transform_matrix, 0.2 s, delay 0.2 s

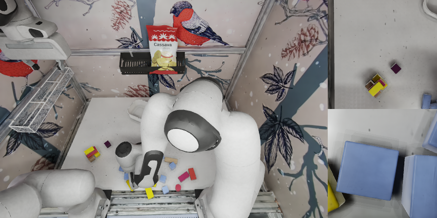R 147 108 33, 0 1 -100, 97 25 0, 29. L 339 353 578, -3 0 -100, -1 -100 0, 78. Camera -120 -58 881, 65 0 -76, -1 -100 0
right matrix: -0.247 0.969 0.002 0.147 0.969 0.247 0.007 0.108 0.006 0.004 -1.000 0.033; gripper: 0.029
left matrix: 1.000 -0.015 -0.027 0.339 -0.015 -1.000 0.001 0.353 -0.027 -0.001 -1.000 0.578; gripper: 0.078

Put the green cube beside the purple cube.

right matrix: -0.246 0.969 -0.002 0.155 0.969 0.246 0.002 0.114 0.003 -0.001 -1.000 0.089; gripper: 0.023
left matrix: 1.000 -0.015 -0.027 0.339 -0.015 -1.000 0.002 0.353 -0.027 -0.001 -1.000 0.578
